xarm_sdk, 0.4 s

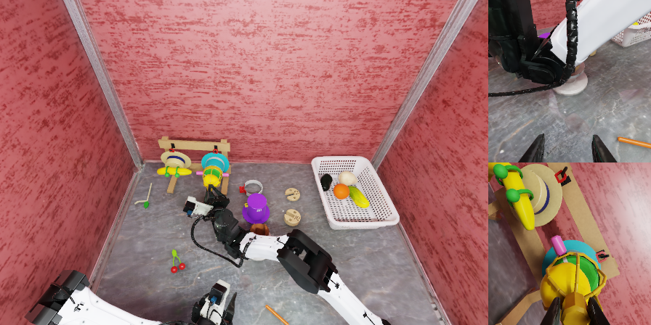R 456 192 166, 93 34 9, 7 -42 90, 20. L 103 109 172, 85 -39 -35, -42 -91 -1, 36. Camera -97 72 888, 69 0 -72, 1 -100 2
right.set_servo_cartesian([456.3, 191.9, 166.4, 84.2, -24.6, 112.6])
right.set_gripper_position(185)
left.set_servo_cartesian([103.4, 109.0, 171.5, -178.3, -69.8, -26.6])
left.set_gripper_position(337)

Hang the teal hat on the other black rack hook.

right.set_servo_cartesian([455.2, 188.3, 163.5, 83.9, -23.8, 113.0])
right.set_gripper_position(77)
left.set_servo_cartesian([103.5, 109.1, 171.5, -178.3, -69.8, -26.7])
left.set_gripper_position(334)
